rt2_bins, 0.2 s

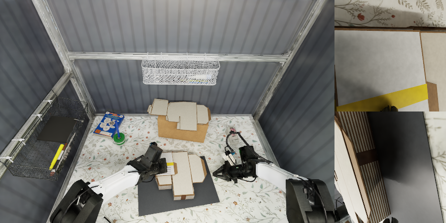R 281 -163 76, 13 75 -64, -15 -63 -76, 0. L 306 102 89, 48 -37 -80, 1 -91 42, 0. Camera -84 62 902, 69 3 -72, 4 -100 0

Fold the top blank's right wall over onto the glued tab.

0 128 130 112 133 129 131 255 128 128 128 128 128 128 255
